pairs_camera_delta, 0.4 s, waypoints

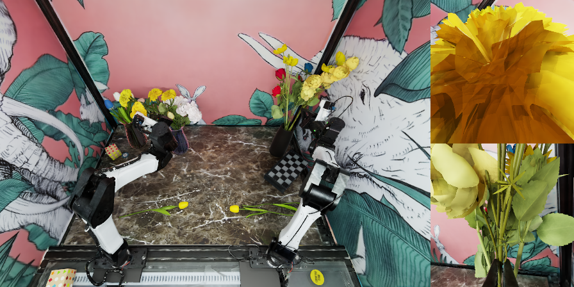R 415 -153 870, -27 -79 56, 91 -1 42, 5. L -267 -125 792, -53 -72 45, 66 -68 -31, 3. Camera 882, 2 -63 -77

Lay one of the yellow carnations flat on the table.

R: position x=-21 y=-38 z=-97 rotation rx=+8.6 ry=+11.9 rz=+0.8 grip=-4 | L: position x=-19 y=-42 z=-84 rotation rx=-0.3 ry=+0.0 rz=-0.3 grip=-3
